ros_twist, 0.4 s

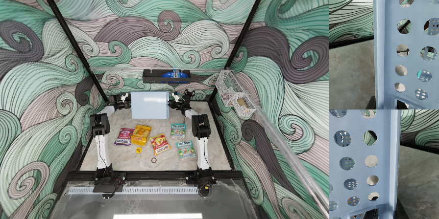R 572 -86 163, 44 88 -16, 66 -44 -60, 16. L 587 227 131, 39 -90 -22, -66 -43 62, 18. Camera -118 -49 894, 64 -1 -77, -1 -100 1

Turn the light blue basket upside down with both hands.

right_twist: {linear: {x: 0.034, y: 0.003, z: -0.072}, angular: {x: 0.06, y: 0.63, z: -0.27}}
right_gripper: {position: 0.009}
left_twist: {linear: {x: 0.025, y: 0.002, z: -0.071}, angular: {x: 0.01, y: 0.64, z: 0.29}}
left_gripper: {position: 0.012}
